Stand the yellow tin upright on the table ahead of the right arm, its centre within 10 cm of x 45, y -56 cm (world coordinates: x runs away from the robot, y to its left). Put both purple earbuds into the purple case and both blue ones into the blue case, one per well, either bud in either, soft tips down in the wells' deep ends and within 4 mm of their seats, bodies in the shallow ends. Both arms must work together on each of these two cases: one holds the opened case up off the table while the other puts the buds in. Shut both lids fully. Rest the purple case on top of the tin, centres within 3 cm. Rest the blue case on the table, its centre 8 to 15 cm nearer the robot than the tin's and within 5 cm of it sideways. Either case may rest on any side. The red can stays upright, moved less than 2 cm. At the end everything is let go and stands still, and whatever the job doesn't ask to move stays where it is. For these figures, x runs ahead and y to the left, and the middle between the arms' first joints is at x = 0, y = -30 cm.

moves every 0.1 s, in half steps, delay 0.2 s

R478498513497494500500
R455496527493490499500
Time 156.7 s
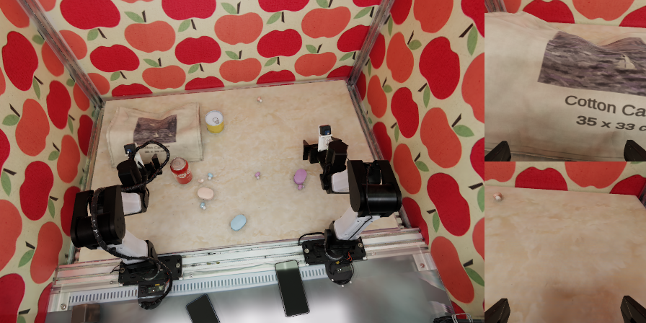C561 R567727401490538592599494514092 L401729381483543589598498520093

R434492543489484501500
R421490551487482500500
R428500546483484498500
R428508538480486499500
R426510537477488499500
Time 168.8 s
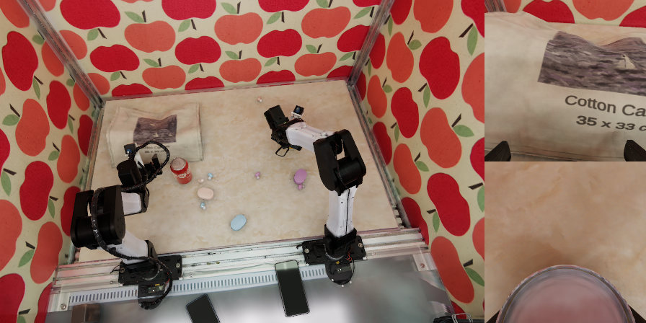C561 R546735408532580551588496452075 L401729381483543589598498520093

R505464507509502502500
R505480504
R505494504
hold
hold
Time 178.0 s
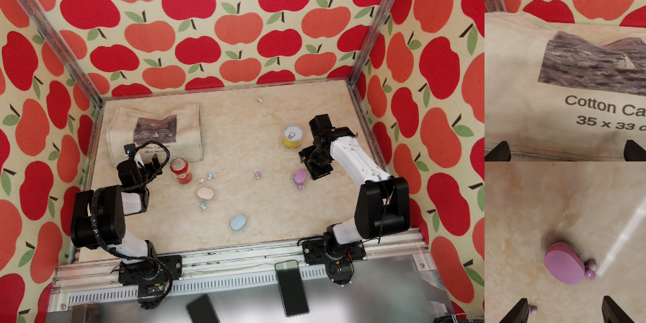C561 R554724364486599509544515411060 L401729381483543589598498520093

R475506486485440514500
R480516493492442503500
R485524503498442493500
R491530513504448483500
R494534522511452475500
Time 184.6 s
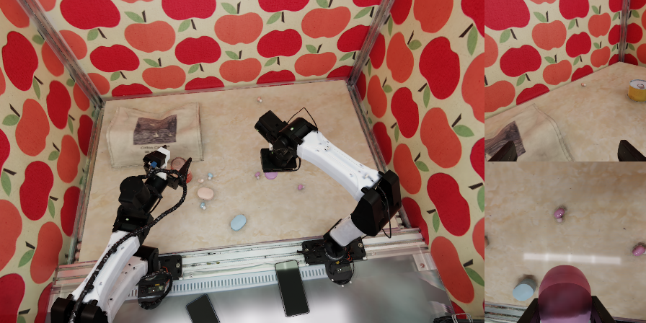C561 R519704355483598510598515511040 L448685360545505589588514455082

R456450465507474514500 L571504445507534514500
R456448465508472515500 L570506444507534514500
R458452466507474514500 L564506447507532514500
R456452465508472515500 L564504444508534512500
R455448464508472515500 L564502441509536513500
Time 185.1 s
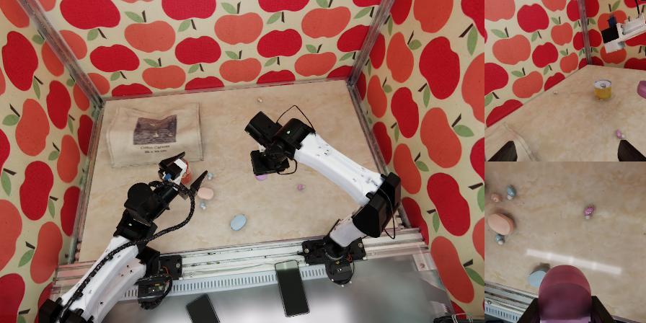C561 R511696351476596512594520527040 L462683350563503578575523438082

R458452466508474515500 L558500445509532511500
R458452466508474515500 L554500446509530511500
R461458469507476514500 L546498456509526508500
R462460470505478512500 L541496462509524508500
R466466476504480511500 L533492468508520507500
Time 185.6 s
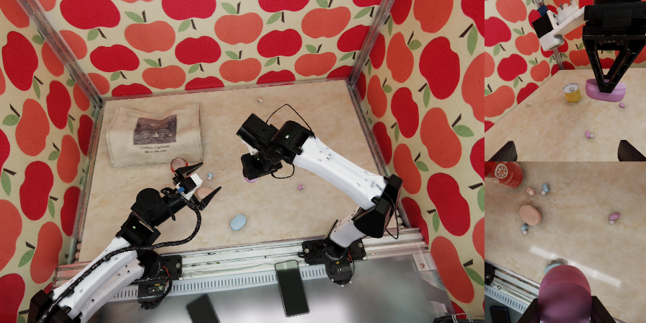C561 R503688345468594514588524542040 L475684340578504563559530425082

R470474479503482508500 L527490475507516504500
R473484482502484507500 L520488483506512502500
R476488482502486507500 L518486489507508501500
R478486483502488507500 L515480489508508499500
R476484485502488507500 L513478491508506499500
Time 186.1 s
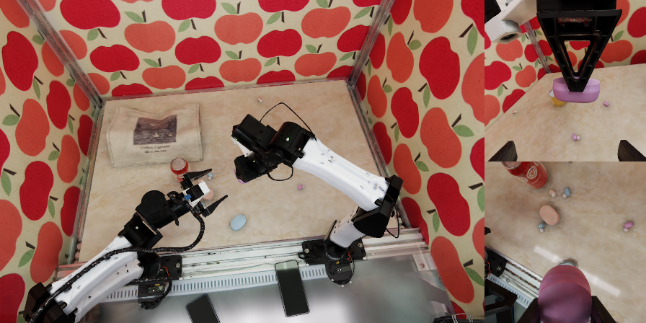C561 R498682342462591514582526551040 L480685336583506555551533420082

R476482488503488508500 L511474494508506497500
R478484489502488507500 L512472495508504497500
R482490490500490506500 L508472497508504497500
R485492493500492506500 L507470495510504495500
R488496492499494504500 L504468498510502495500
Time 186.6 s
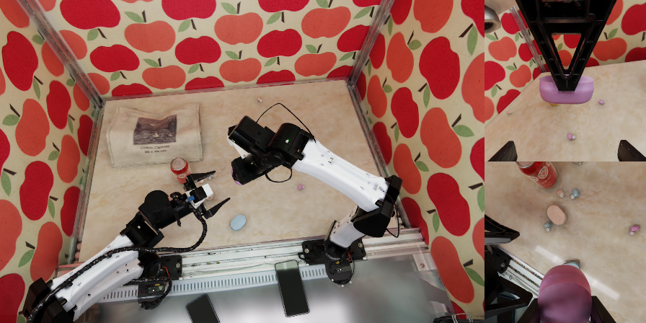C561 R495680340460591514579527555040 L482687334585508553547533418082

R488496492499494504500 L504466498510502495500
R488496492499494504500 L504468498510502495500
R490496494499494504500 L503472497507502495500
R490496494499496504500 L501484498
R491496498 L501494498
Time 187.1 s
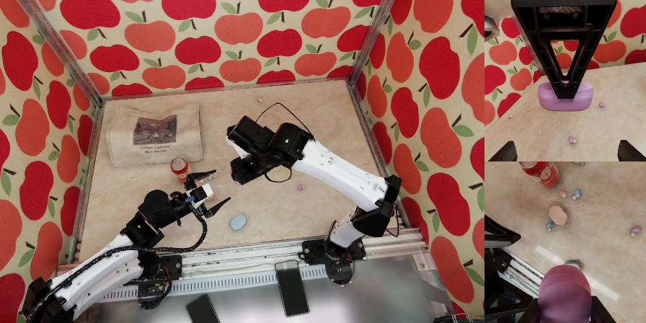C561 R495680340459590513578527556040 L482684334585506552547535419082

R493496499
R493496502
R496496502
R497498503
hold
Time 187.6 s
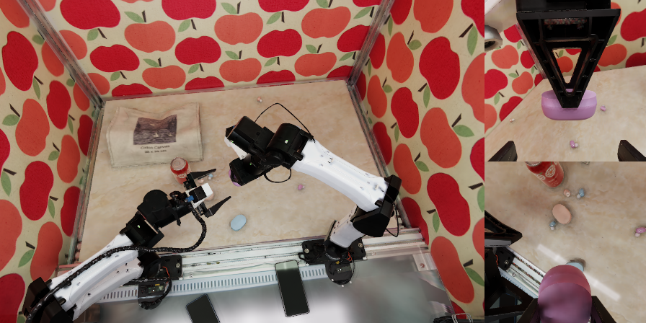C561 R494680339458590512577528557040 L482683334585504552547535419082

hold
hold
hold
L513498509
L528496516
L528496516
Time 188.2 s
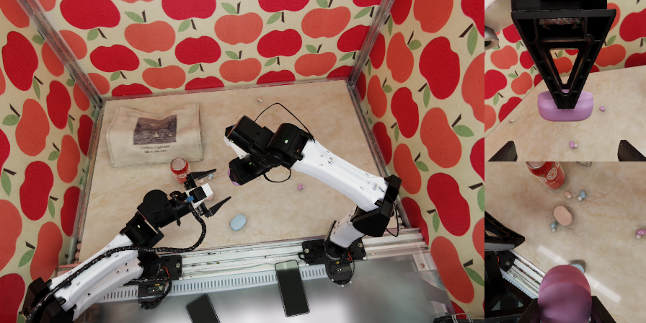C561 R493679339457590512577529557040 L482683334586504552547535419082

L526494519
L519492521503494500500
L516486519504494498500
L514490517504494498500
L511496518501494498500
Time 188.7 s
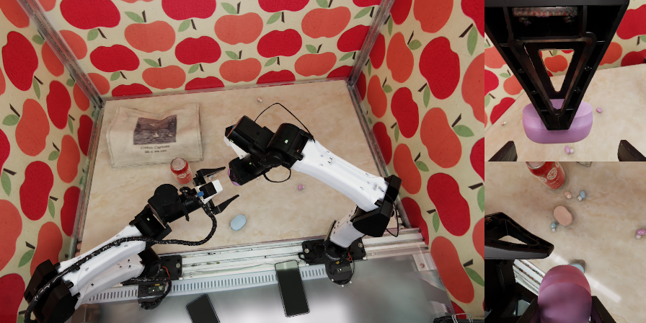C561 R493679339457590512577529557040 L489684337587507549544535417082

L511498518
L507496514
L508496512
L508496512
L511500515
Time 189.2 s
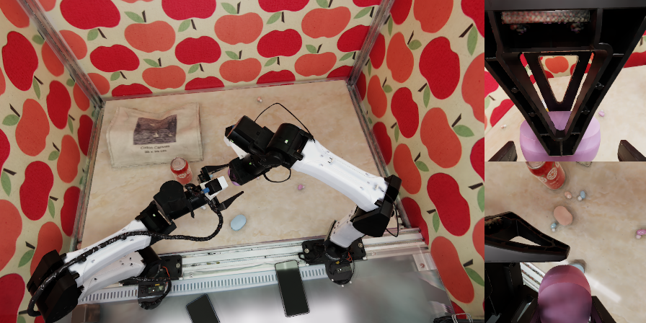C561 R493679339457590512577529557040 L491683338587507550544535417082

L505500512
L501498508
L498498506
L498498506
L498500506
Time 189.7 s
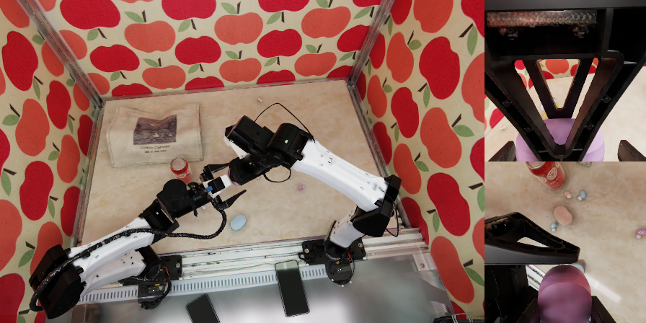C561 R493679339457590512577529557040 L493683340587507550544535418082

L498500506
L498500506
L499502504
hold
hold
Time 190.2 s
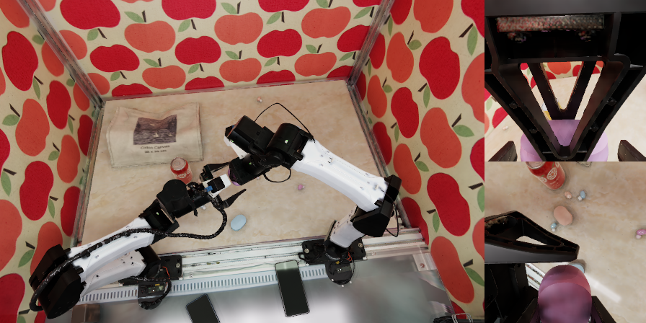C561 R493679339457590512577529557040 L493683340586506551546535419082

hold
hold
hold
L501500498500502500463
L501500498500502500463
L500500500500500500480
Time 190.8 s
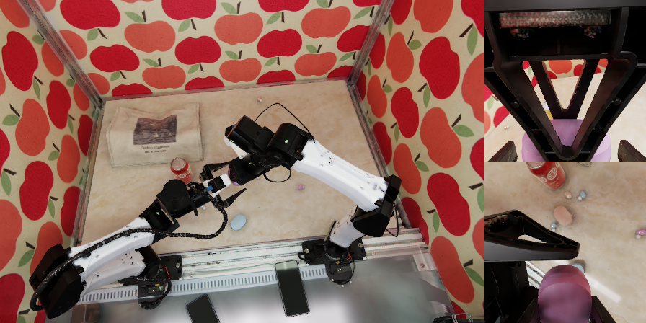C561 R493679339457590512577529557040 L493683341585506552546535419074

L498500499500500500487
L500500500500500500487
L500500500500500500487
R501494496495498506500 L501496496501504496490
R502486494490494515500 L502490494502506491490
R503474487482490527500 L504480490506510484490
R506462481477486536500 L503468484511512478490
R501452477475484544500 L503460479514516475490
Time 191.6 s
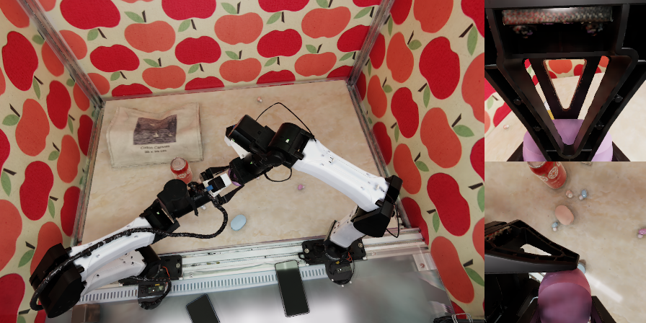C561 R494679339455589510576532557040 L493683341586506551546535419059

R500448476475482547500 L498456477516516472490
R497446476475480550500 L498454477518516473490
R495444475477480551500 L496452478519514472490
R493442475478478553500 L494450476521514473490
R491440474480476554500 L490446475524512473490
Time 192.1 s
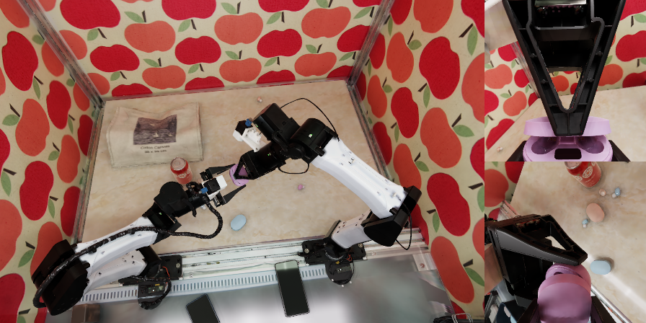C561 R496672337434575493560558555040 L495677338589492544544534417059

R488436474481474555500 L487442475525512474490
R485436474483472557500 L487440475526510473490
R485438474485472554500 L486442477527510475490
R484440476485470551500 L486444477527508475490
R483444480489472546500 L486448477525506477490
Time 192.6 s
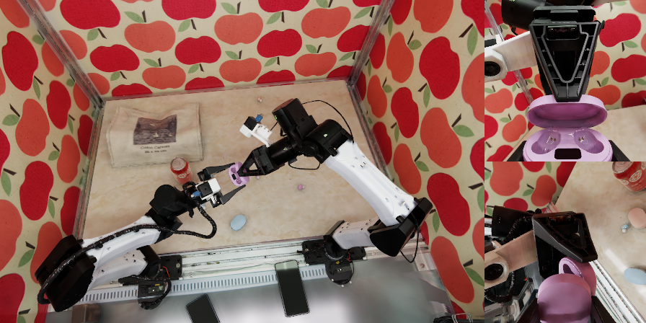C561 R497665334418554479537577553040 L495671336590478537543537418059

R483452483490474539500 L486454480523504480490
R486468485494480529500 L489468485516502487490
R488478490496486517500 L492480491511502491490
R488490495496492510500 L494490495507500495490
R490496496498494506500 L497496497
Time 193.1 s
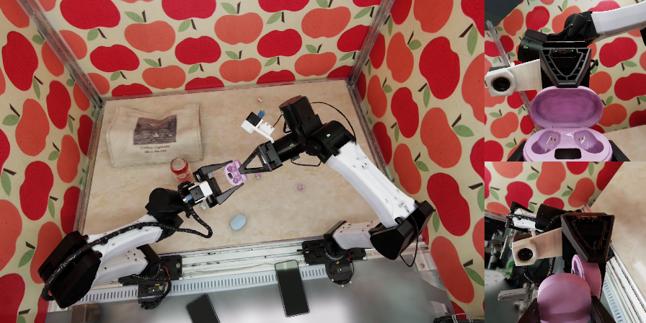C561 R496656331411530466510586550040 L493662333588463530544543421059

R490500499
R492502501
R492504501 L499506502
R492506501 L499506502
R492506503 L500506503
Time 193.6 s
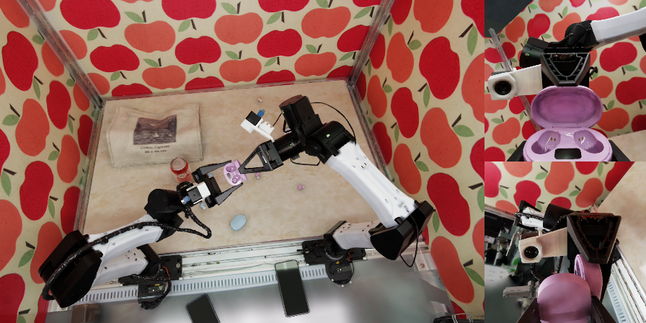C561 R496655330411527463505587550040 L493661332587461528545544422059

R493506502 L500506503
R493506502 L502506501
R495506503 L502506501
R495506503 L502506501
R495506503500500497515 L503506503
R495506503500500497515 L502506501
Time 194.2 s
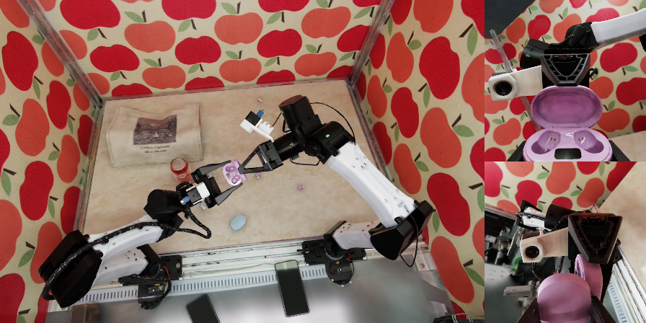C561 R495655330411526463505587550040 L493661332587460528545544422059

R496506502500500497510 L502506501
L500504503
R504494498 L500504503
R504494498 L500504503
R514492502
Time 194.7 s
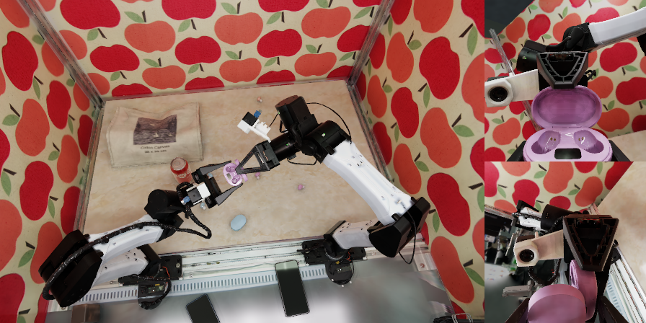C561 R494656331411527462506587549054 L493661332587460528545544422059

R526488507
R535484509
R536478510
R536482504
R536486502496496502500
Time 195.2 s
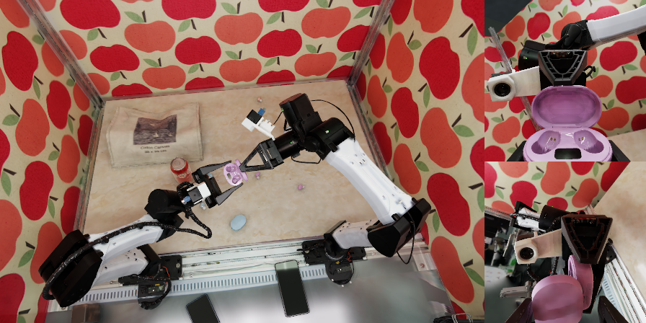C561 R497656333411529465508586551054 L493662333588461529545544422059

R542508515495504490496
R547526528496512480500
R545548539498516469494
R541566541498516459500
R529552528499510467500
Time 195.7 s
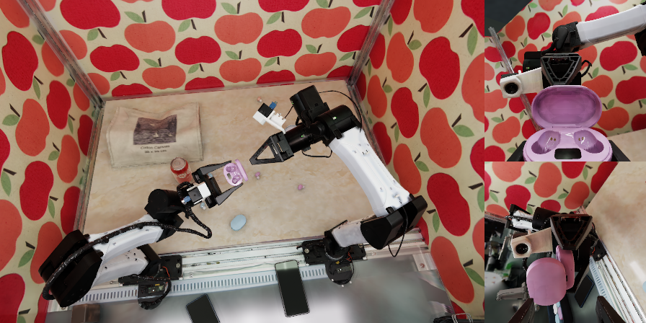C561 R504657339411534469515585550049 L493662333588461529545544422059

R525558529500508463500
R524562534501506459500
R519552530500506466500
R515562532500504463495
R515568532501502459495
